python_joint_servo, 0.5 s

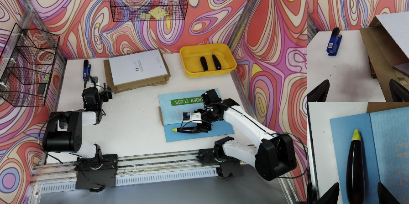R joints 18 59 33 -53 -23 -66, 144 -189 77, 4 42 -91, 100 -8 1, 58. L joints -4 83 21 40 -7 0, 381 305 111, 92 8 -38, 6 -100 -5, 90. Camera -189 39 918, 50 -3 -87, -6 -100 0
right.servo_j([0.312, 1.027, 0.574, -0.931, -0.393, -1.148])
right.gripper.move(0.058)
left.servo_j([-0.062, 1.457, 0.375, 0.694, -0.125, -0.001])
left.gripper.move(0.090)

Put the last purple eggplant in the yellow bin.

right.servo_j([0.323, 1.070, 0.463, -0.783, -0.389, -1.126])
